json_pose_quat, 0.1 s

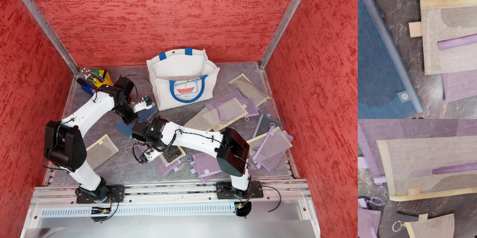R 174 -1 127, 18 -13 -97, 84 54 8, 91. L 315 156 120, 4 -21 -98, -88 -47 6, 3. Camera -115 -40 934, 47 -1 -88, -3 -100 -1
{"right": {"position": [0.174, -0.001, 0.127], "rotation": [0.111, 0.480, 0.870, -0.015], "gripper": 0.091}, "left": {"position": [0.315, 0.156, 0.120], "rotation": [0.082, 0.854, -0.509, 0.073], "gripper": 0.003}}

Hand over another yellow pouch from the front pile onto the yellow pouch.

{"left": {"position": [0.340, 0.105, 0.119], "rotation": [0.053, 0.803, -0.590, 0.064], "gripper": 0.002}}
